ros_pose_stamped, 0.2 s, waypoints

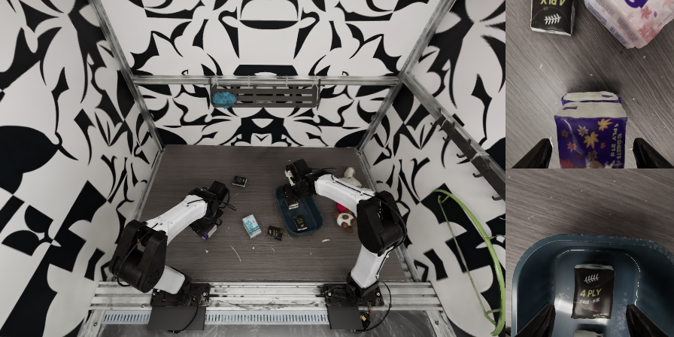R 379 -126 84, 34 12 -93, 32 -95 0, 62. L 242 243 77, 14 21 -97, 80 -60 -2, 70. Camera -124 64 897, 62 -1 -78, 0 -100 1
right_pose: {position: {x: 0.3790, y: -0.1259, z: 0.0838}, orientation: {x: -0.970, y: -0.161, z: -0.181, w: 0.030}}
right_gripper: {position: 0.0624}
left_pose: {position: {x: 0.2419, y: 0.2429, z: 0.0775}, orientation: {x: -0.886, y: -0.445, z: -0.112, w: 0.065}}
left_gripper: {position: 0.0704}

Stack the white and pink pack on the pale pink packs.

right_pose: {position: {x: 0.3200, y: -0.0985, z: 0.1262}, orientation: {x: -0.941, y: -0.321, z: -0.101, w: 0.033}}
right_gripper: {position: 0.0616}
left_pose: {position: {x: 0.2363, y: 0.2456, z: 0.1040}, orientation: {x: -0.885, y: -0.449, z: -0.106, w: 0.060}}
left_gripper: {position: 0.0731}
